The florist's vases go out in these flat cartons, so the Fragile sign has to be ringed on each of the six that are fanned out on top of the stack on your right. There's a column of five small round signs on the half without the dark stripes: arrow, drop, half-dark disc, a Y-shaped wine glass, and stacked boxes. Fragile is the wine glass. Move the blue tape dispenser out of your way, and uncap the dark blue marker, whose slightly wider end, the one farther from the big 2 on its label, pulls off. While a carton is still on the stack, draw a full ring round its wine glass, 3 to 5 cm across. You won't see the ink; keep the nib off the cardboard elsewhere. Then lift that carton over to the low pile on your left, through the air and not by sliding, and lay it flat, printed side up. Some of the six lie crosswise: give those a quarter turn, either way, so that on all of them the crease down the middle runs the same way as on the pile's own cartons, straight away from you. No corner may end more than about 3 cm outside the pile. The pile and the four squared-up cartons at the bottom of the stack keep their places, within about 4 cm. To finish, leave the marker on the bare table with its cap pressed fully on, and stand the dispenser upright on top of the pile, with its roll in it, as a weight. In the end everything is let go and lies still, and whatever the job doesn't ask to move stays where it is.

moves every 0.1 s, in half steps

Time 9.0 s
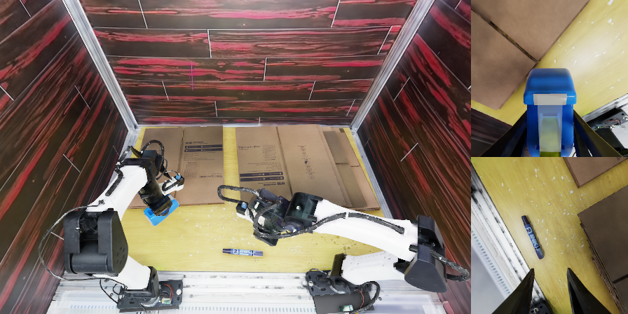C552 R517685319470594516545499589046 L429695342500600497571498429056

L456490444
L455496436503506501490
L447496420
L457494440
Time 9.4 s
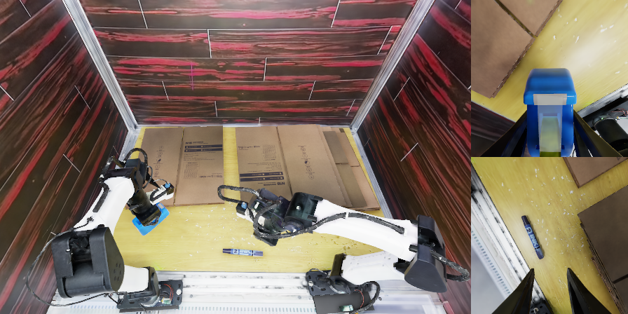C552 R517685319470594516545499589046 L422695333500600498571498429056

L460494438
L457498435503504501490
L450500423
L445512427506498504490
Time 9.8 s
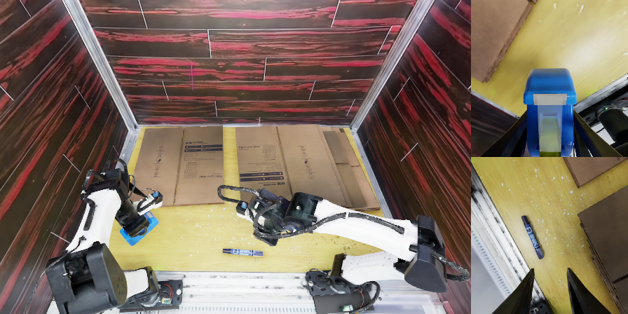C552 R517685319470594516545499589046 L414695324500600499572499430056

L450526438509496505490
L468552457506496504490
L483566479504496505490
L493564494503500503490
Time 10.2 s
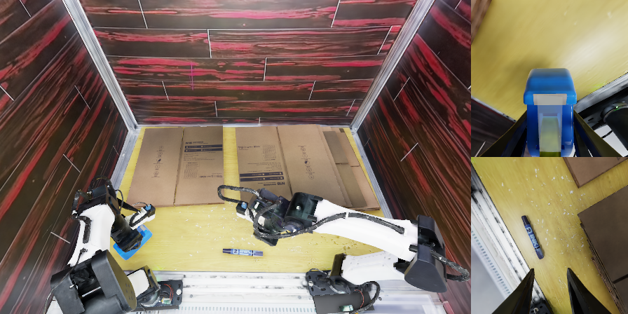C552 R517685319470594516545499589046 L410702316501600498574498433056

L496554500
R502500499 L493544503506500504490
R504502499500498500500 L494542502504498505490
R487516490497484488500 L496542500
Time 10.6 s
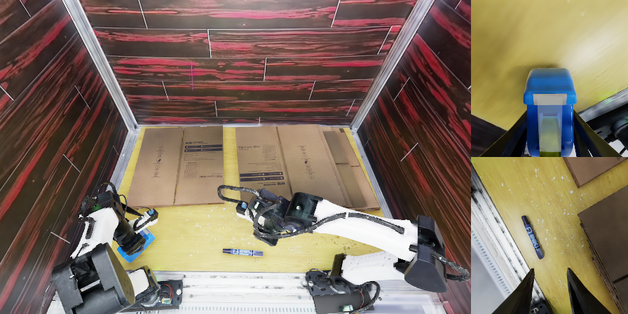C552 R517685319471594515545499589046 L410709316501600498574498433056

R468530480495472476500 L497542499
R449540475493466471500 L495530498503498503509
R448542473493468471500 L494518500
R473526481494478479500 L494510500
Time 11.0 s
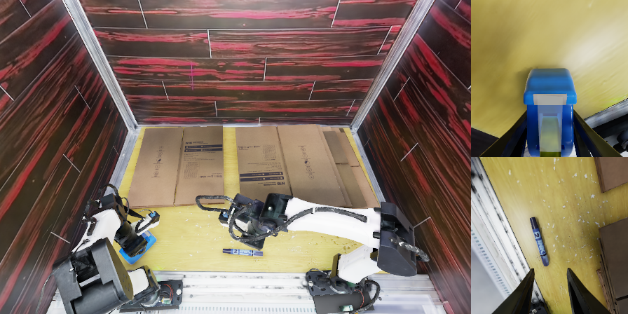C552 R507691315480598508531498595046 L410713315501600498574498433056

R480522482494478481500 L497508499503498503514
R486522482496478478500 L497508499503498503514
R481526480495476476500 L499508496501498502508
R495524483494482479500 L499506492
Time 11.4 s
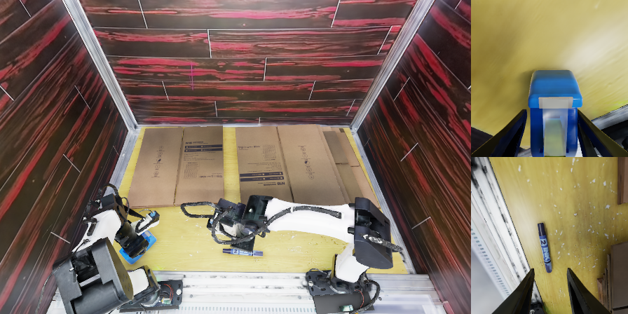C552 R501694313487599505522498598046 L410714316500600500574500433069

R503518486494484481500 L500504494498498501515
R506514487495486483500 L500502494499498503515
R501514487495484483500 L500500496498498501508
R503518486495486483500 L499498496
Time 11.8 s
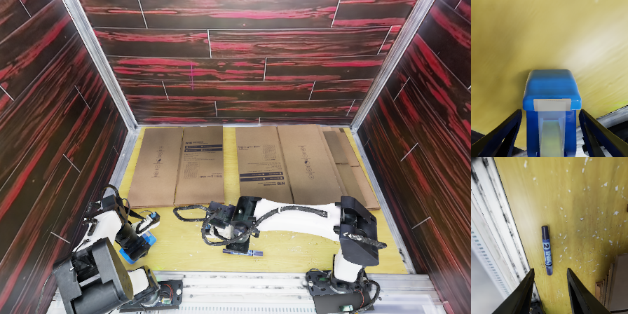C552 R498696312492600503516498599046 L410714315500600499574499433084

R507516486495486483500
R507516486496488484500 L498498501
R506514487496488484500
R509512490496490484500
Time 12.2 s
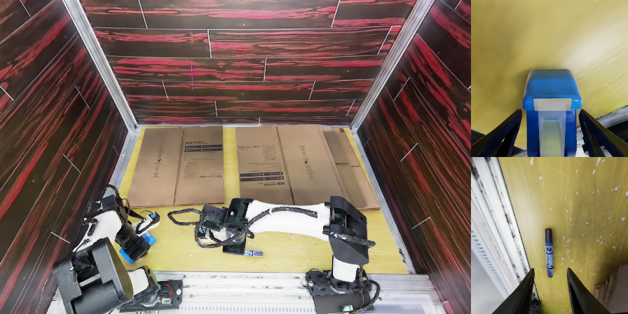C552 R496697311495600502511499599046 L410714315500600499574499433084

R514510492497492486500
R519508494497494488500
R521506494498494490500
R519506494498496490500
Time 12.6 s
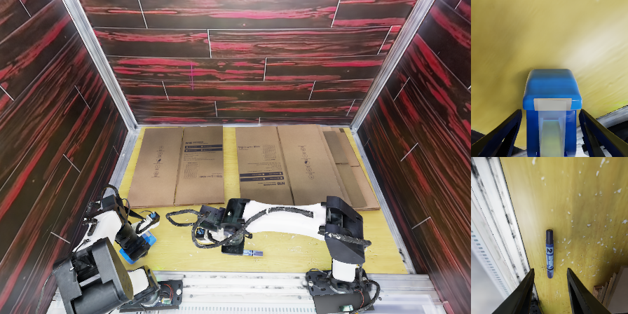C552 R495698311497600502510499600046 L410714315500600499574499433084

R519506494498496490500
R516506496497496493500
R512506497498498494500
R507504497
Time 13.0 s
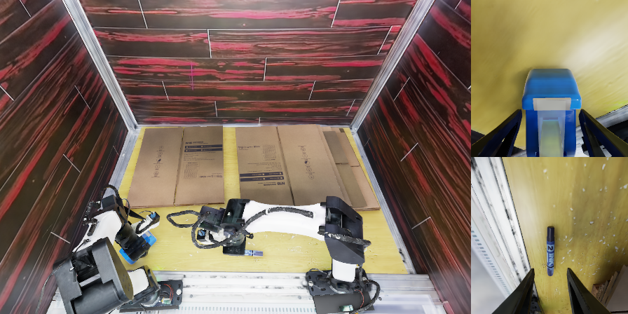C552 R497698310499600501508499600046 L410714315500600498574499433084

R506504500
R504504500
hold
hold
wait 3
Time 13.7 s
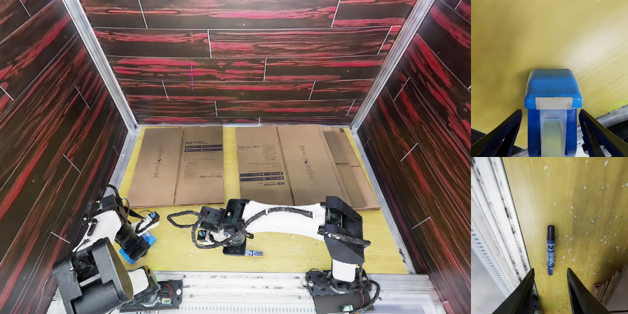C552 R497698310500600501508499600046 L410714316500600499574499433084

hold
hold
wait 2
R491528504501500504500
R481556506504500509500
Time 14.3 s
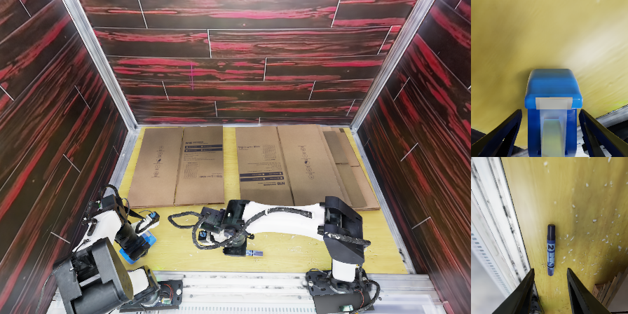C552 R498701310501600500508500600046 L410714316500600499574499433084

R477566507503500512500
R481566507502502510500
R483558507501502508500
R486548503502500506500
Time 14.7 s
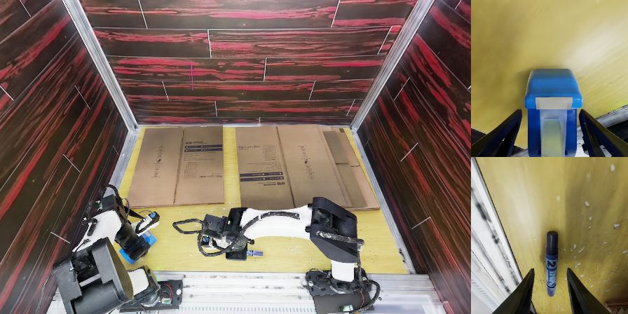C552 R499712310501600500508499600046 L410714316500600499574499433084

R488540503
R490532502501500504500
R491528504
R493518503501502502494
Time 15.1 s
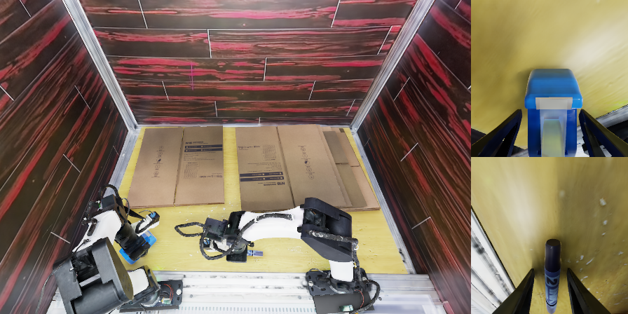C552 R499717310501600500508500600045 L410714316500600499574499433084

R496512501501502502494
R496512501501500502476
R496512501500500500478
R504512500499500498468
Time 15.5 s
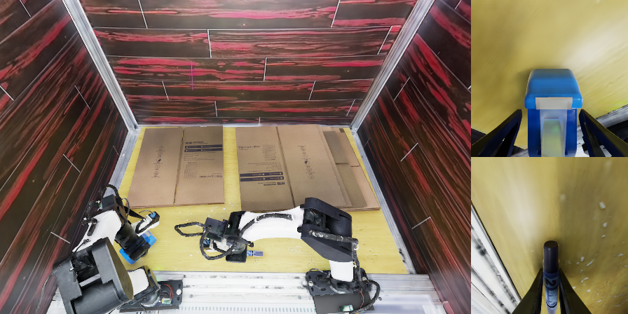C552 R498717310500600500508500600019 L410714316500600499574499433084

R513512499500502494479
R516482498499502492483
R518452497498500490483
R506428504501502502483
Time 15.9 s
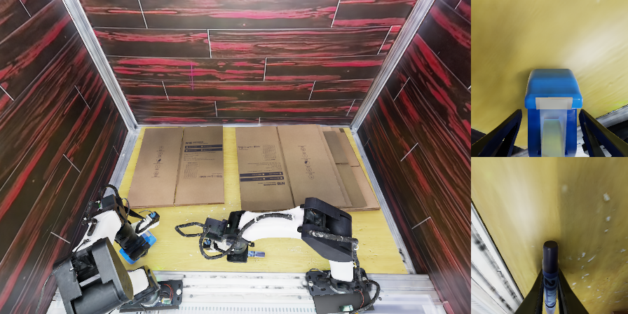C552 R500716309504600499508500600018 L410714316500600499574499433084

R486408512506504515490
R476404527513508533490
R470406538517512547490
R480416547520516555490 L506500487497500497500
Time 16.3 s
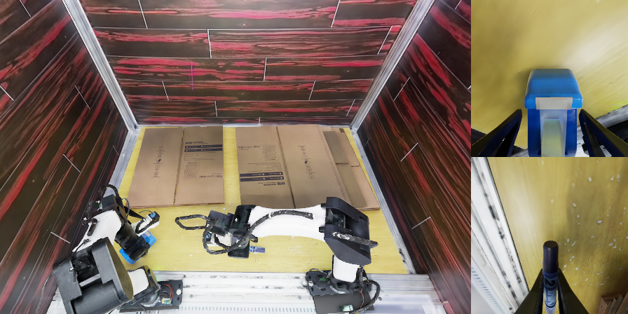C552 R499705312492600504510497599018 L410714315500600499574499433084

R490428551520518556490 L512500476491500495500
R489436548521518552490 L517470474489500494500
R483438543520516550490 L520440475491500493500
R478440541519514546490 L518414480493500492500
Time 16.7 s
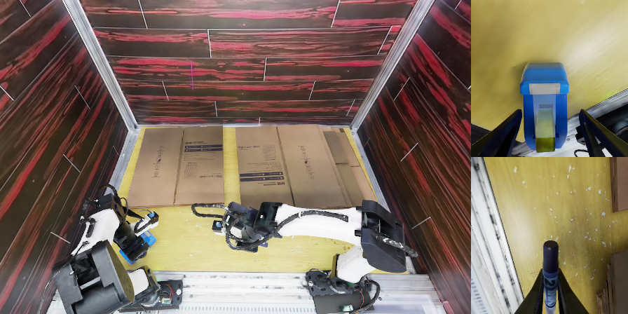C552 R502699317473595513518492598018 L410709314501600496575496434084

R479450534514510540490 L518430480493500494500
R481444538514512542490 L533436485497494486500
R486438540517514547490 L545438493500490478500
R486438536515512543490 L539442502505488481500
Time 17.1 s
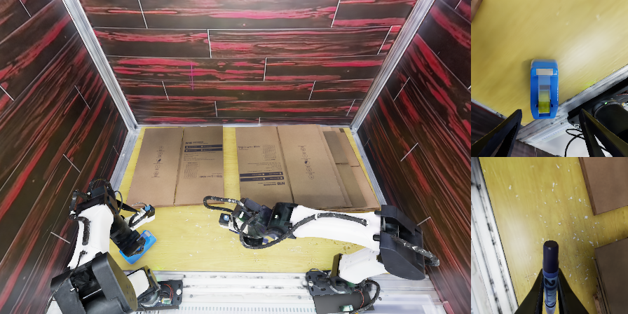C552 R504695321461590520525490596018 L412698314505600497577494436084

R486428540518514551490 L558450509510482472500
R484422545520516556490 L577462510510478461500
R491420549522518560490 L595464512511474452495
R488408552523516564490 L601462516514470449495
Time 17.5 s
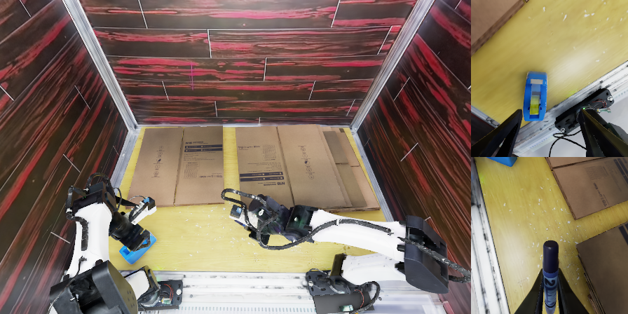C552 R507690326448580530535488593018 L420692317520598504582486444081

R484402552525516568490 L603460515513468447495
R486400551526514569490 L603458515513468445500
R488396550526514571490 L602460513512468444500
R490390549528514571490 L602462513510468444500
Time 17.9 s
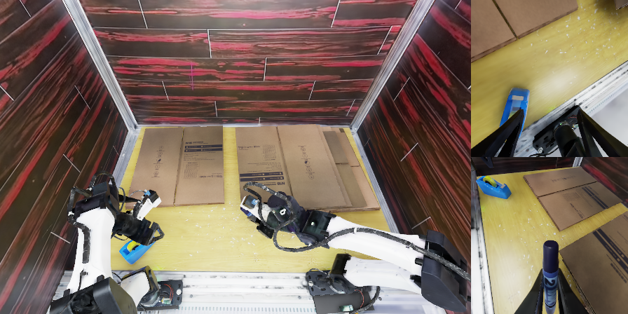C552 R509684333434562542546489588018 L433686319539591516585471456078

R491388549528514571490 L601464511509468442495
R497388546530514570490 L598464515509466442495
R501390545529514568490 L594464520510464444495
R504392543529514566490 L592462526510464444500
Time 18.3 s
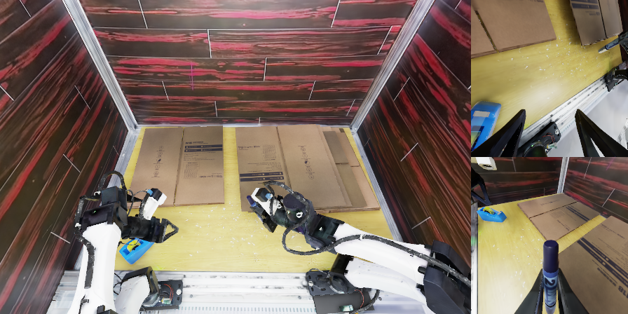C552 R512679339427542554556493582018 L446682320556578528582453467072

R506390543530514565490 L588458532512464444500
R510390541530514565490 L583456536512462444500
R510392541530514565490 L578452538515460445494
R512398540530514564490 L573446542517460446494
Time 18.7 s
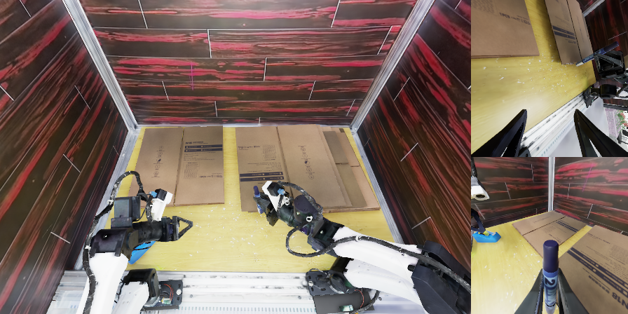C552 R515674346426522563565500576018 L459677322567562542574437476067

R507408527493512578490 L565442545517458446495
R501410514459510596490 L559438550520456447500
R498412505430508612490 L556436549522456446500
R498428501413506617490 L553428548525454445500
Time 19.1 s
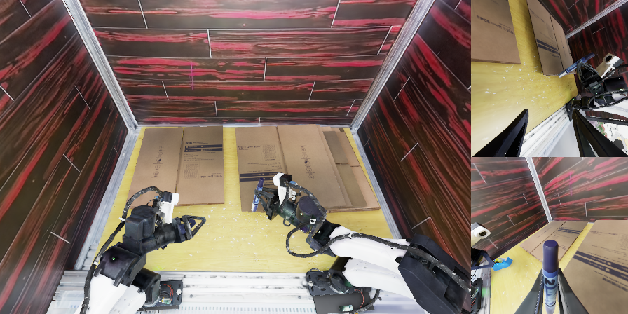C552 R515669349426510566564541565017 L471672323573544553561423480064

R498442501403504618490 L558422542526456440495
R500448500400504617490 L562420538526456436495
R500452500427502592490 L538428536524462447500
R500454500438502581490 L536444531519466456500
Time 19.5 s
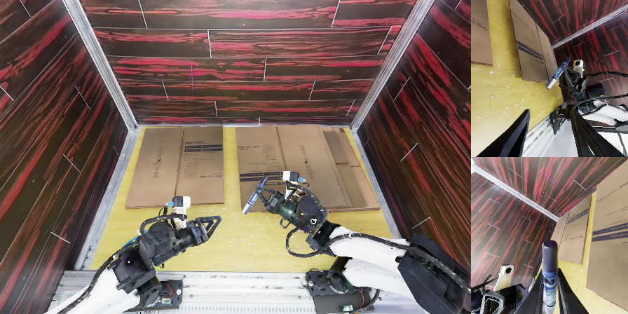C552 R515668349426508566537588530017 L483668323575526561546414480060

R500456500445500573490 L534458525515472462500
R500456500451500567490 L547474509511482468500
R500456500459500559490 L542478503510486472500
R500456500472500548490 L525468507510486472500
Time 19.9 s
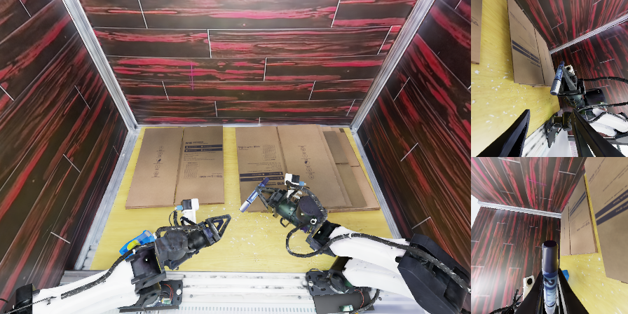C552 R515668349425508566514599503017 L491670323573521565542411482060

R500456500486500536490 L517456510513484469495
R500456500498500527490 L515456511513484469495
R500456500504500520490 L516458509512484470500
R500456500507500517490 L514460507512486470500
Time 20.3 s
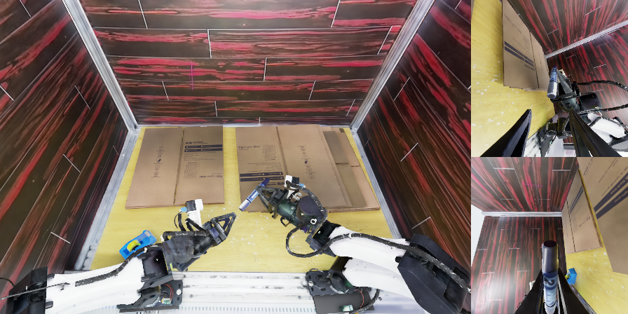C552 R515668349425508566507600495018 L495668324571514569537409481056

R500456500509500516490 L509462507510486472500
R500456500510500515490 L507464506509488473500
R500458500512500513490 L505460502510488472500
R502466499510500509490 L505464502509490475500
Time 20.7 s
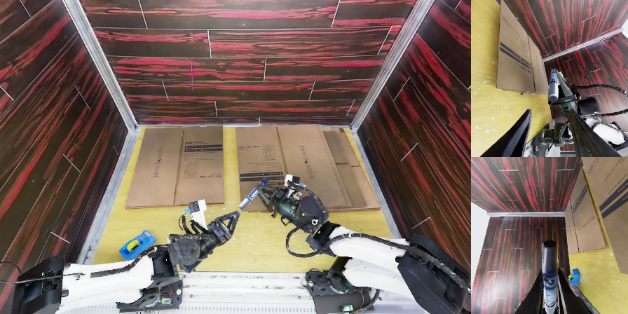C552 R515665349425504566502600497018 L498667325569509572532407481056

R502474499507500506490 L500470500483490451500
R500484500 L494472500456492427500
R500492500 L491474499459494435500
R499498503 L490480497473496453500
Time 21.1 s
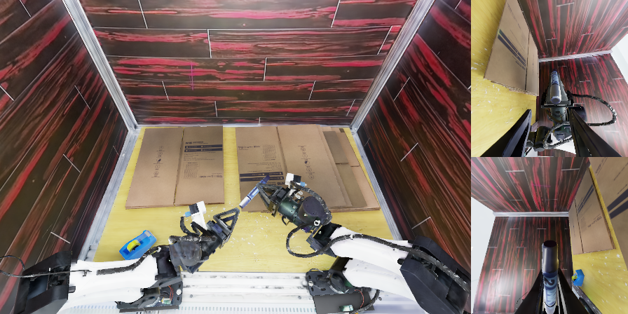C552 R516663349425500566500600499018 L499665325567505574511401497056

L492484497489496472500
L492484497496498480500
L492484497500498485500
L494486496502498488500
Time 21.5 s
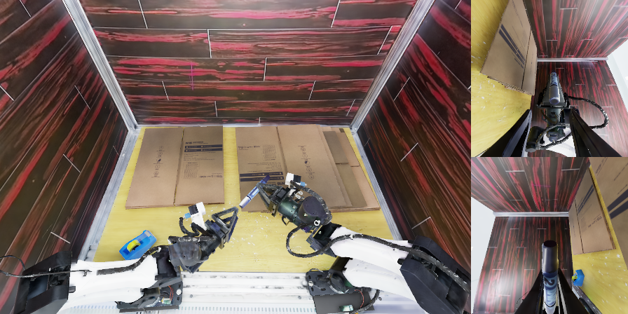C552 R516662349425500566500600499018 L499665325567504574504400501056

L494488496503498490500
L497490497502500495500
R500504500 L496494500
R499506498 L497496499
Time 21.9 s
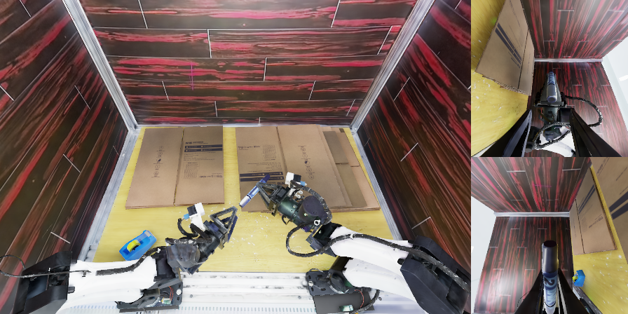C552 R516662349425500566500600500018 L498663325567501575500400500056

R499506498
R499504498 L500504500
L500506500
L500504500
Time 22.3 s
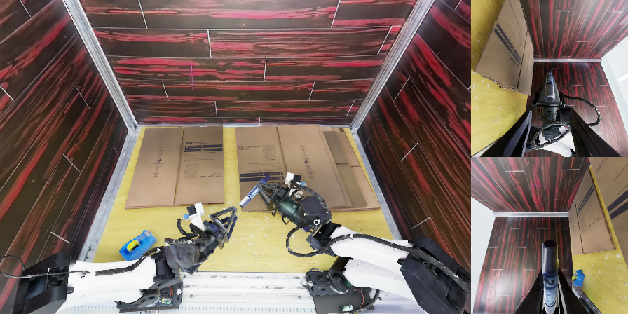C552 R516662349425501566500600499018 L498663325567500575500400500056

L502504499
L502504499
L502504499
L502504499
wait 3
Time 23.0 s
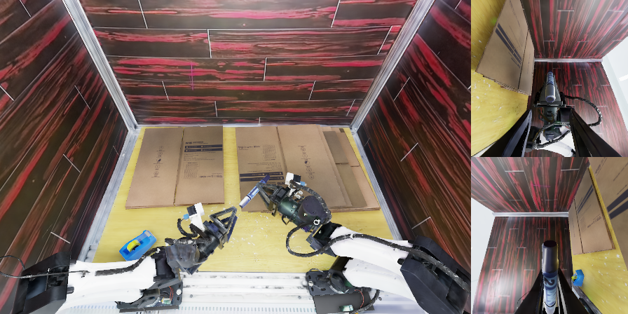C552 R516663349425501566500600499018 L498663325567501574501400501056

hold
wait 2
L517492517501502497500
L536484531501506493500
L542480539503504492500
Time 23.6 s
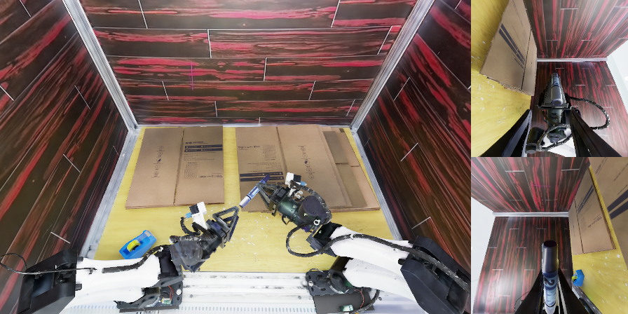C552 R516662349425501566500600499018 L500667327567505574505400502056

L539466538506502487500
L533456530507502484494
R497502497 L532454530507502484494
R490502491500492500490 L526460522506504487480
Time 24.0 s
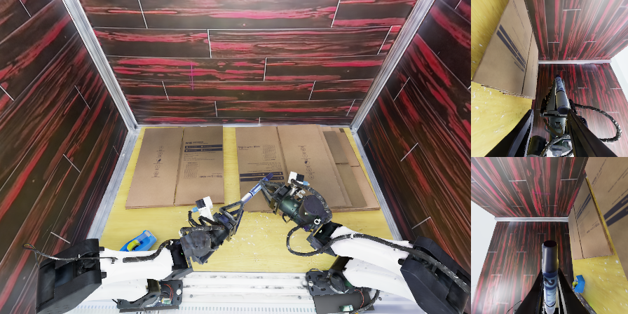C552 R518662352430501571500600499018 L504667333565505576505400502046

R485502484500488500490 L520464513504504490483
R478500478501484502490 L517470506503506492474
R478498478501484502490 L517476504502506495483
R478496478501484502490 L517482504500506496474
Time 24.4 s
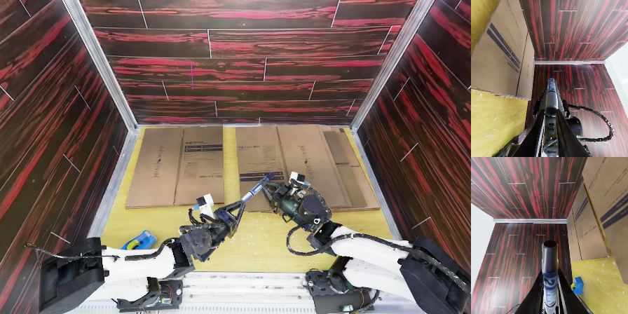C552 R519663352431502572502600499018 L504664334565501576501400500011

R478494478501484504490 L514488503501506497482
R476492477502482506519 L514490503
R476492477502482506519 L512490504
R474496474500480504516 L516494498498508501500
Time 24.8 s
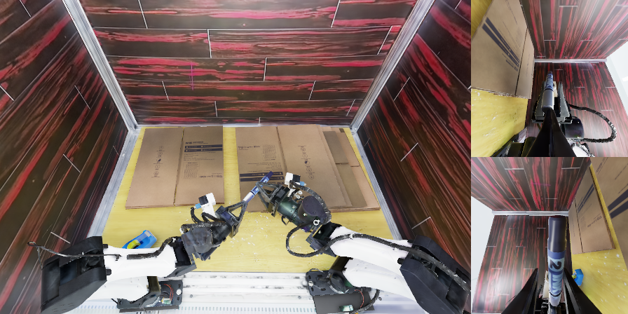C552 R514662348423500564500600500034 L506664334567502574502400501000

R499508496496496500500 L514500492499510503500
R506514483494490496500 L503506471497524503500
R506514461493478494500 L493504451497538503500
R507512441493468492500 L480498435496548501500
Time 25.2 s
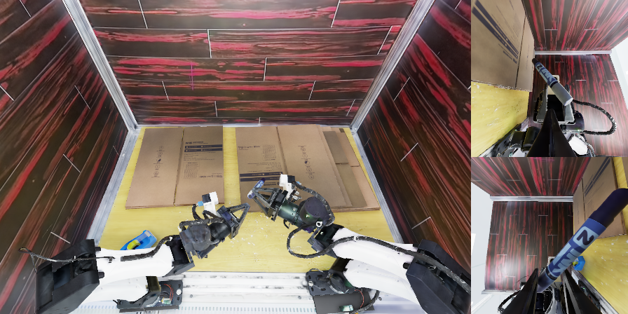C552 R511659340413498549498600502034 L507663330576503565503400501000

R510516434492466490500 L473502422496554501500
R509526436489466489500 L473508422495556504500
R511532442488468487500 L472514425495556504500
R511528457489476489500 L473510438497548503500
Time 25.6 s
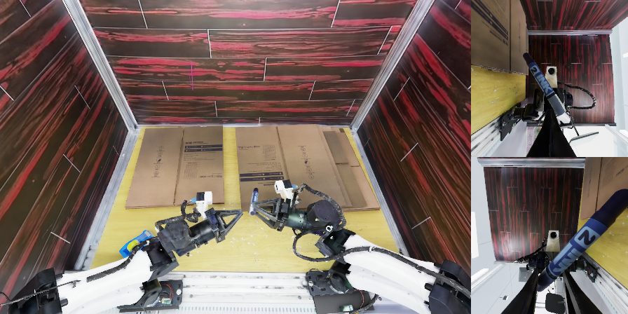C552 R510656325403496524497600503034 L502658322589499545500400499000

R513518467493484492500 L472508447499542503500
R510518470493484492500 L480510445497542503500
R507520475492486490500 L487514445495542504500
R505524481489488489500 L493516445495540504500
